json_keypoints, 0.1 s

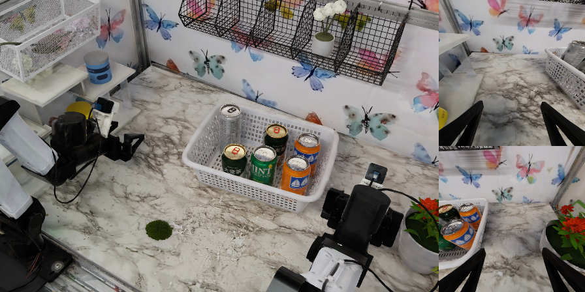R 381 -307 159, 92 4 -39, 4 -100 0, 93. L 352 303 100, 96 -7 -26, -7 -100 4, 93. Camera -229 -328 823, 62 37 -69, 51 -86 0
{"right": {"points": [270.1, -312.2, 205.9, 378.2, -250.8, 159.3, 383.2, -363.9, 159.4]}, "left": {"points": [237.0, 311.8, 131.5, 348.6, 246.5, 102.0, 356.1, 359.3, 97.7]}}

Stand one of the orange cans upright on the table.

{"right": {"points": [289.8, -299.0, 218.1, 371.1, -221.1, 150.0, 398.8, -325.3, 149.3]}}
